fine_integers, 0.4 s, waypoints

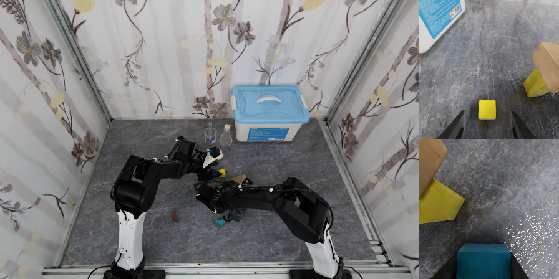R 260 -48 22, 37 -33 -87, -67 -74 0, 50. L 409 24 59, 19 -84 -51, -97 -23 1, 52. Camera -124 61 905, 63 0 -77, 0 -100 0
25956,-4817,2174,26793,-10248,7188,4965,40897,2419,5893,18042,-14193,10193,5179

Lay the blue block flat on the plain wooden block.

26164,-4919,7478,27792,-8155,7303,4358,40821,2417,5824,17970,-14139,10223,5108
